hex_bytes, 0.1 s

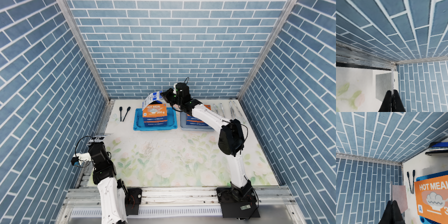R -34 595 650, -71 28 65, 39 92 2, 1. L -403 693 351, -65 30 70, 2 -92 40, 1. Camera 876, 0 76 65, 100 -1 0

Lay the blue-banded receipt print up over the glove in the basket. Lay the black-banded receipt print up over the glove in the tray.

80D89C80578D80A7A5FFF800800800800800800FFF
